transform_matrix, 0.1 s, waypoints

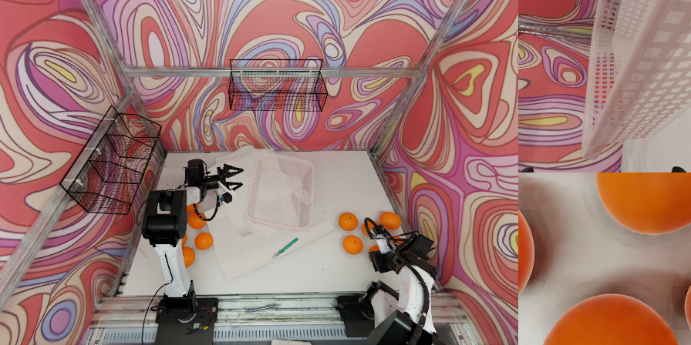R 164 -386 40, 48 -6 -88, 19 -97 17, 62. L 456 140 146, 29 -95 -13, -18 8 -98, 74. Camera -119 65 881, 63 -1 -77, -1 -100 0
right matrix: 0.856 0.192 0.480 0.164 0.249 -0.967 -0.056 -0.386 0.453 0.167 -0.876 0.040; gripper: 0.062
left matrix: -0.942 -0.177 0.287 0.456 -0.304 0.083 -0.949 0.140 0.144 -0.981 -0.132 0.146; gripper: 0.074

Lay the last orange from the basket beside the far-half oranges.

right matrix: 0.854 0.192 0.483 0.163 0.244 -0.969 -0.045 -0.383 0.459 0.156 -0.875 0.037; gripper: 0.055
left matrix: -0.962 -0.133 0.237 0.457 -0.248 0.077 -0.966 0.134 0.110 -0.988 -0.107 0.143; gripper: 0.075
